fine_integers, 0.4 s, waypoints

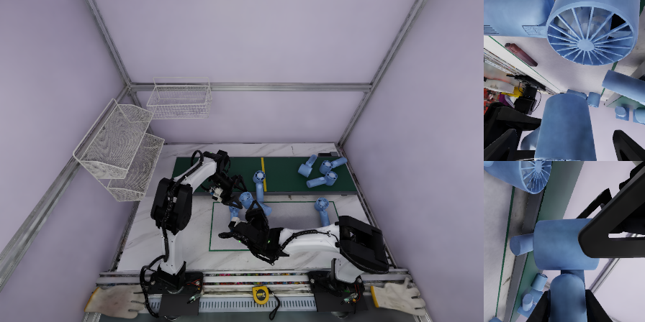R 251 -6 145, 96 -2 -29, 27 37 89, 31. L 297 50 130, -32 -69 -65, 95 -25 -20, 86. Camera -118 64 894, 63 -1 -78, -1 -100 1
25147,-628,14533,10976,15989,7951,3103,29704,5027,13040,19678,16587,-10656,8617

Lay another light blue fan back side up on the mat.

25147,-629,14533,10976,15989,7951,1796,29391,3658,13207,19215,16363,-10677,8684
